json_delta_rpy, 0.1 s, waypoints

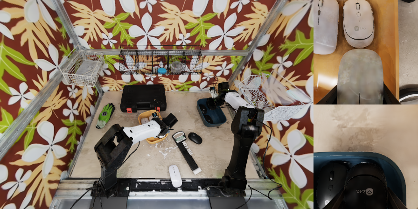R 549 -376 64, 43 -1 -90, 12 -99 6, 60. L 319 41 62, 44 4 -90, 34 -93 13, 56. Camera -46 63 795, 63 0 -78, 0 -100 0

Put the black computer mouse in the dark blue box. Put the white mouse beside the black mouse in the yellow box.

{"right": {"position": {"x": -2.3, "y": -2.8, "z": -21.4}, "rotation": {"roll": 0.0, "pitch": 0.5, "yaw": -0.3}, "grip": 0.57}, "left": {"position": {"x": 1.1, "y": -2.7, "z": -22.8}, "rotation": {"roll": 0.7, "pitch": 0.2, "yaw": 0.2}, "grip": 0.53}}
